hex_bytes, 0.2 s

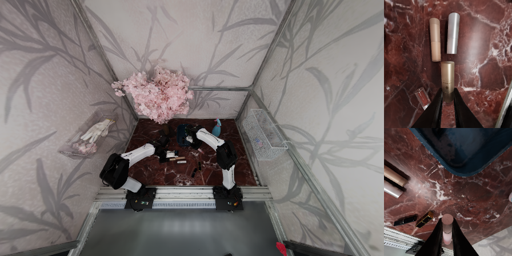R 54 789 445, 8 99 8, 64 -12 76, 17. L -176 837 358, 27 96 2, 10 0 -99, 19. Camera 899, 1 77 64, 100 -2 0

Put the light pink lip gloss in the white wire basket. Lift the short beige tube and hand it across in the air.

7B98BC7557EF879863F8789181182880282B813F0D
